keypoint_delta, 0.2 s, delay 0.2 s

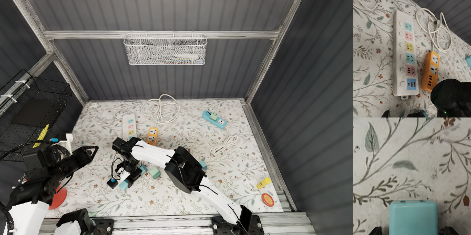R -248 769 233, -35 84 -41, -84 -9 54, 60. L -355 585 300, 27 54 80, 80 -58 12, 45. Camera 793, 0 77 63, 100 0 0

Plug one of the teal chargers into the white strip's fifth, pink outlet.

R500500500472498518529504482 L500500500514490502486510498
